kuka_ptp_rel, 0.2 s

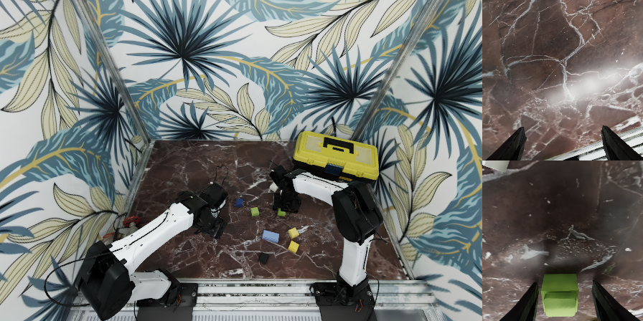R joints 29 113 75 -53 1 37, 309 -132 16, -1 1 -100, -14 -99 0, 56. L joints -38 74 56 -62 -3 -12, 197 164 110, 15 -6 -99, -43 -90 -1, 78. Camera -111 60 885, 63 -1 -78, -1 -100 1

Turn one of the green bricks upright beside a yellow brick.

R: PTP_REL {A1 -0.01, A2 0.10, A3 0.18, A4 -0.09, A5 0.00, A6 0.08}
R: GRIP(52.0)
L: GRIP(78.4)
